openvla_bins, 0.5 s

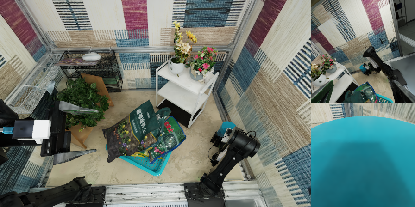R 437 208 921, 37 -48 80, 92 30 -25, 92. L -156 66 347, 100 -3 8, 5 97 -23, 91. Camera 893, -1 -62 -78

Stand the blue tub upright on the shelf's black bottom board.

128 128 128 127 128 128 255 128 128 128 128 128 128 249
